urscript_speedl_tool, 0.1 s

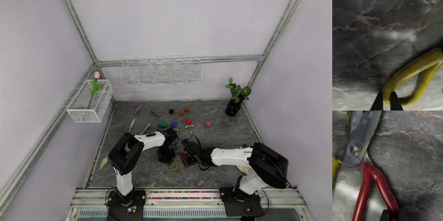R 111 860 346, -28 88 39, 89 8 45, 12. L -10 862 310, 20 94 -29, 97 -15 18, 10. Camera 880, -3 75 66, 100 4 0

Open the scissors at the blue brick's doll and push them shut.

speedl(in_tool([0.009, 0.021, 0.004, 0.13, -0.02, -0.25]), a=5) # right
rq_move(255) # right
speedl(in_tool([0.006, -0.001, -0.002, 0.00, 0.00, 0.00]), a=5) # left
rq_move(255) # left
